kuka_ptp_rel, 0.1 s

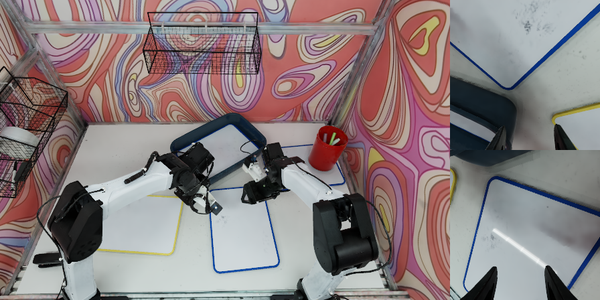R joints 13 96 64 -45 -24 -8, 314 -161 82, 12 44 -89, 43 -83 -36, 51. L joints -44 112 89 -49 -5 91, 325 16 90, 26 -14 -95, -69 67 -29, 48. Camera -120 -74 868, 63 0 -77, -1 -100 0

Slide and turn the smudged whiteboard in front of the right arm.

R: PTP_REL {A1 -1.27, A2 0.37, A3 -0.61, A4 0.67, A5 0.97, A6 1.31}
L: PTP_REL {A1 0.27, A2 1.54, A3 1.43, A4 0.13, A5 1.03, A6 3.01}
L: GRIP(47.2)
